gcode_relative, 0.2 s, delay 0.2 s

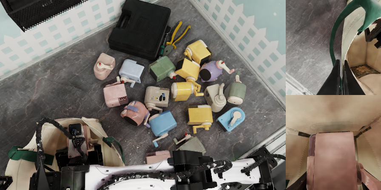R 340 110 91, 60 -16 -78, -40 -91 -12, 78. L 340 293 197, 16 -46 -87, -48 -81 33, 3. Camera 160 1 820, 29 -18 -94, -53 -85 0

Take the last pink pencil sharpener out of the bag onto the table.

T1 G91 G1 X0.1 Y-0.2 Z-0.2 A0.0 B-0.1 C0.1 S72.4
T2 G91 G1 X0.0 Y0.0 Z0.0 A0.0 B0.0 C0.0 S0.0
